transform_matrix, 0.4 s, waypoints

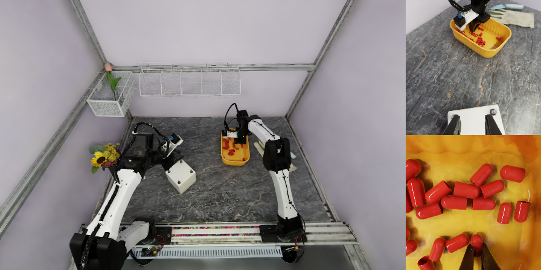R 511 -161 18, 15 18 -97, 98 -13 13, 10. L 279 162 238, 46 -67 -58, -82 -57 1, 22. Camera -124 60 877, 63 -1 -78, -2 -100 0
right matrix: 0.104 0.983 0.149 0.511 0.975 -0.130 0.178 -0.161 0.194 0.126 -0.973 0.018; gripper: 0.010
left matrix: 0.341 -0.821 0.458 0.279 -0.471 -0.571 -0.672 0.162 0.813 0.014 -0.582 0.238; gripper: 0.022

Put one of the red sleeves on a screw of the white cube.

right matrix: 0.098 0.985 0.142 0.510 0.978 -0.122 0.169 -0.162 0.183 0.122 -0.975 0.018; gripper: 0.000
left matrix: 0.337 -0.822 0.460 0.278 -0.475 -0.570 -0.670 0.162 0.813 0.007 -0.583 0.238
